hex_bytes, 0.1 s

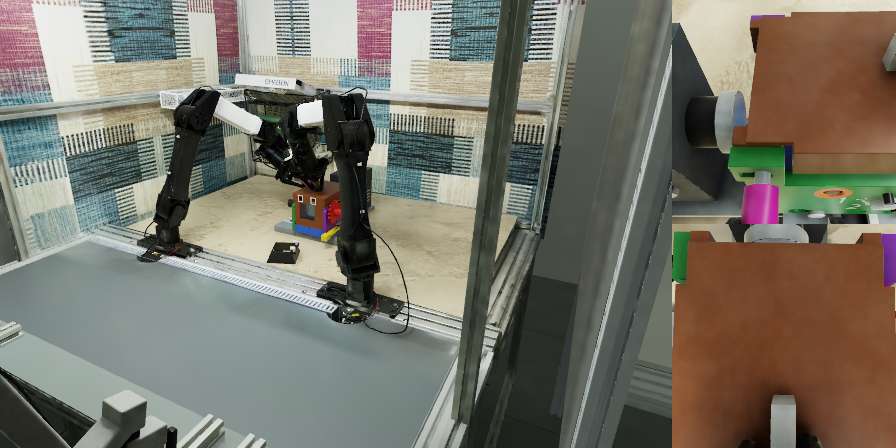R -57 416 1330, 25 87 43, 87 0 -50, 24. L -93 443 1451, 75 52 -42, -50 2 -86, 37. Camera 576, 0 37 93, 100 0 0

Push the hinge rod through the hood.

800800800800800800BAA8057EA7EC7C0801787BF3
